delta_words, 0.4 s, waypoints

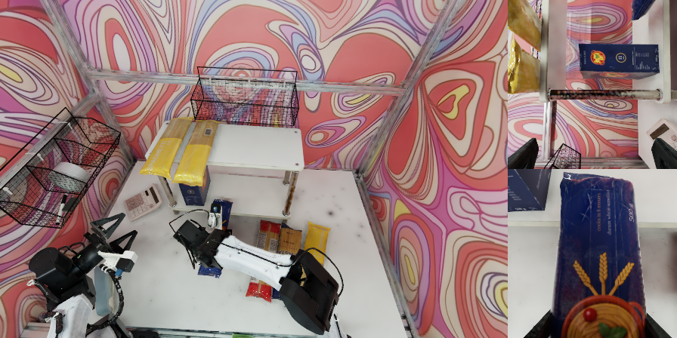R -110 735 374, 0 73 68, 100 5 -6, 62. L -366 631 342, 55 1 84, 0 100 -1, 93. Camera 861, 2 74 68, 100 -2 0

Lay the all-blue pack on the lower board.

R left 19 up 20 away 70 tipaway 5 cw 2 close 41 L right 0 tipaway 0 open 1
